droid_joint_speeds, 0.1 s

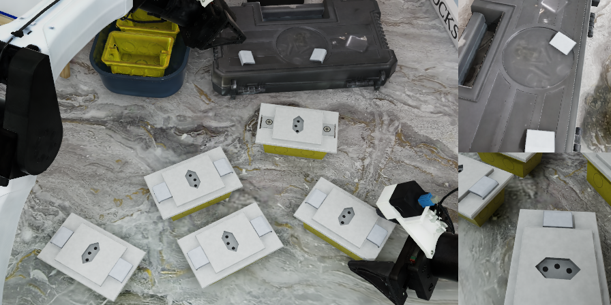R joints -8 43 11 -25 -52 -48, 180 -195 72, 44 74 -51, 84 -53 -5, 89. L joints -22 138 127 -43 37 38, 511 -12 134, 21 -73 -65, -96 -29 1, 38. Camera -110 3 746, 54 -1 -84, -1 -100 1

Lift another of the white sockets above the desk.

[0.20, 0.24, -0.25, 0.64, 0.12, 0.25, 0.00, 0.00, 0.00, 0.00, 0.00, 0.00, 0.00, 0.56]
